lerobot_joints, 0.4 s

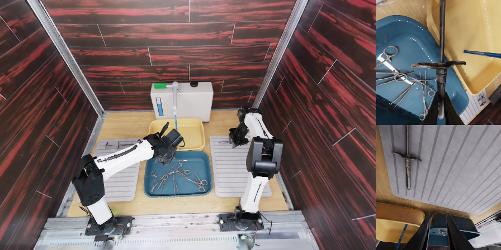R joints -8 113 96 -76 -10 66, 362 -320 116, -3 18 -98, -96 -29 -2, 27. L joints -50 102 83 -53 -14 -107, 293 31 135, 37 -6 -93, 80 -49 35, 10. Camera -125 -57 894, 63 -1 -77, -3 -100 0
{"right_j1.pos": -7.5, "right_j2.pos": 112.5, "right_j3.pos": 95.8, "right_j4.pos": -76.0, "right_j5.pos": -9.8, "right_j6.pos": 65.6, "right_grip.pos": 28, "left_j1.pos": -49.8, "left_j2.pos": 102.1, "left_j3.pos": 83.0, "left_j4.pos": -53.4, "left_j5.pos": -14.2, "left_j6.pos": -107.0, "left_grip.pos": 10}

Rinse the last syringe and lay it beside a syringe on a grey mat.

{"right_j1.pos": -4.1, "right_j2.pos": 97.8, "right_j3.pos": 80.3, "right_j4.pos": -73.1, "right_j5.pos": -8.5, "right_j6.pos": 50.5, "right_grip.pos": 29, "left_j1.pos": -46.7, "left_j2.pos": 108.3, "left_j3.pos": 83.9, "left_j4.pos": -37.9, "left_j5.pos": -27.9, "left_j6.pos": -111.4, "left_grip.pos": 0}
